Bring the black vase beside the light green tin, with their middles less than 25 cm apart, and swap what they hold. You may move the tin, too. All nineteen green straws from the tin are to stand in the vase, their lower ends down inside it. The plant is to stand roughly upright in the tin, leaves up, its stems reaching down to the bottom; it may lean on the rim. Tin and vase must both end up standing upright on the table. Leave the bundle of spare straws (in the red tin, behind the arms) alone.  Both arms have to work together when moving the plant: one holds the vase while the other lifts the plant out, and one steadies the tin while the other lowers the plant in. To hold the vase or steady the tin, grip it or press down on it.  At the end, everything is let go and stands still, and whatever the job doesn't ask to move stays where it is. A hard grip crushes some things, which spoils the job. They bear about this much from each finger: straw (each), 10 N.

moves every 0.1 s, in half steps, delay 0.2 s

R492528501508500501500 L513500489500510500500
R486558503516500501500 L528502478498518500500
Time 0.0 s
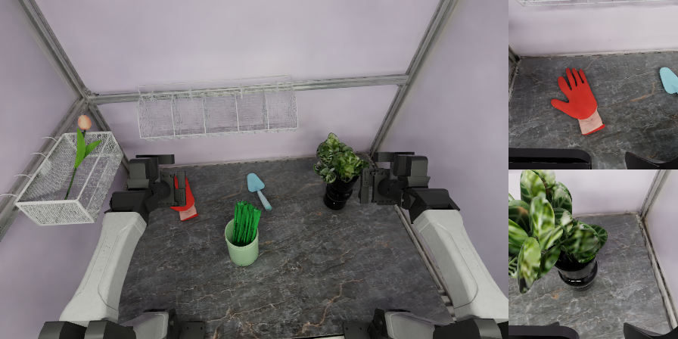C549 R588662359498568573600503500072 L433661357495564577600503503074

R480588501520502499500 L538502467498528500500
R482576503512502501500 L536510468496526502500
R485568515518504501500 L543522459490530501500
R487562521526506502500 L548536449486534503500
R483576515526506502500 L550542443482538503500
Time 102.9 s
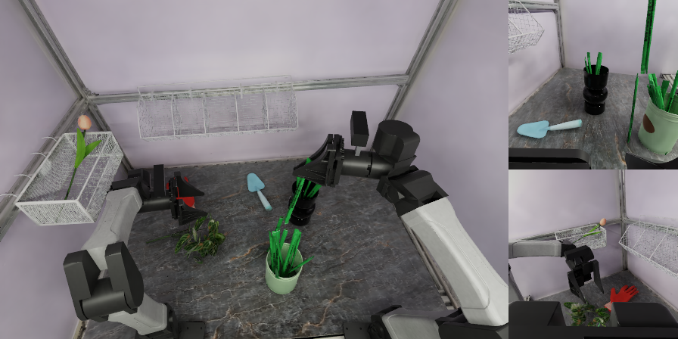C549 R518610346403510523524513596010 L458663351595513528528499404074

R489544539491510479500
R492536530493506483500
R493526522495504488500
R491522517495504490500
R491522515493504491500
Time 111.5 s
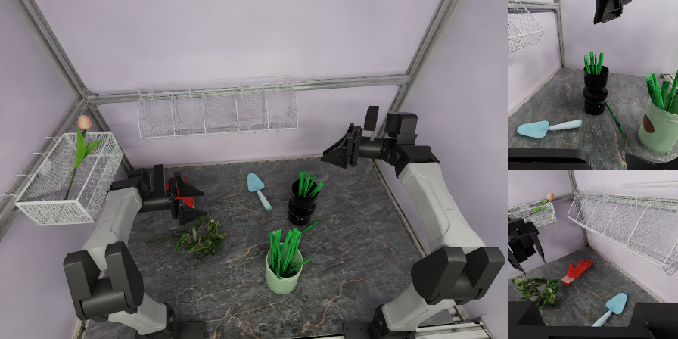C549 R547635376410524537542522588029 L458663351595513528528499404074

R530544498442534498500
R537554492440534498500
R547568485440536498500
R555576482440536496500
R564582478442536494500
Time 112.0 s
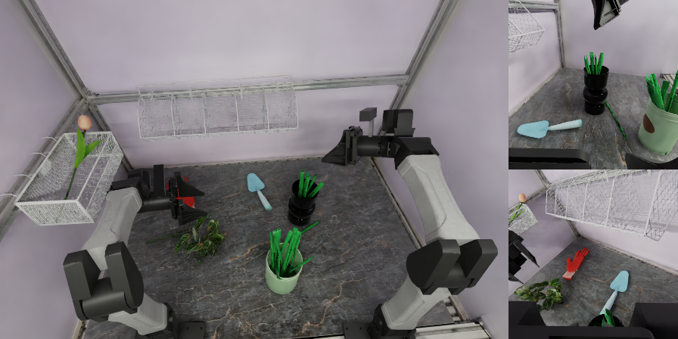C549 R549641376417537541555548569029 L458663351595513528528499404074

R564592472440534494500
R562602468438534494500
R560602468438534496500
R560600468438534496500
R560598468440534494500
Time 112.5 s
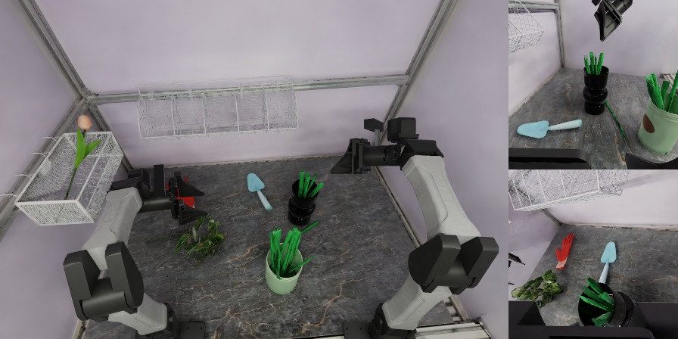C549 R558651372424550541565561546029 L458663351595513528528499404074

R560596466440532494500
R559594464440532494500
R557594464440532494500
R555594462440532494500
R542592465438532494500
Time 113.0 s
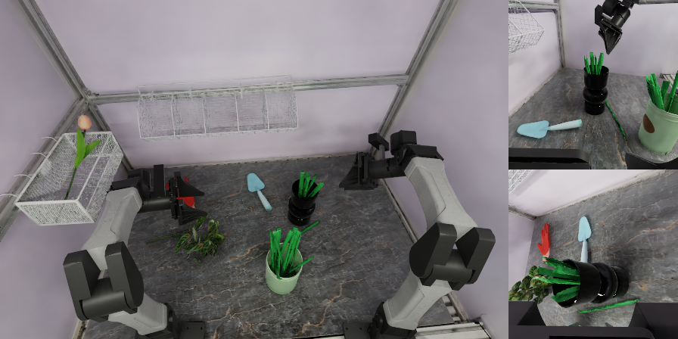C549 R569667367432564534571569511029 L458663351595513528528499404074

R532588470438534494500
R518580477440532492500
R509574479444532492500
R499568486444532492500
R491564487444532492500
